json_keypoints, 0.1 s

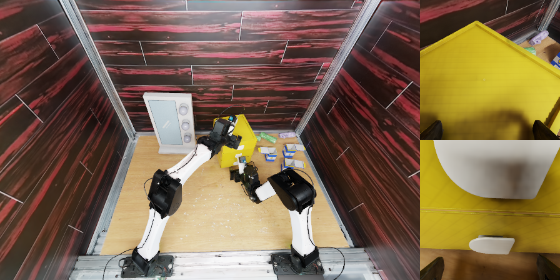R 461 -114 29, 89 23 -39, 26 -97 1, 87. L 523 -64 235, 71 -48 -51, -56 -83 0, 87. Camera -76 60 882, 66 -2 -75, -2 -100 1
{"right": {"points": [354.1, -142.3, 75.7, 447.3, -63.0, 28.1, 474.5, -165.9, 28.9]}, "left": {"points": [437.6, -5.7, 297.1, 492.8, -107.6, 235.5, 552.7, -19.5, 235.5]}}

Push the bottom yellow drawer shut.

{"right": {"points": [326.2, -149.6, 90.9, 419.1, -69.7, 43.4, 446.4, -173.3, 43.5]}, "left": {"points": [429.7, -3.0, 337.6, 483.3, -105.3, 274.9, 544.5, -17.3, 275.2]}}
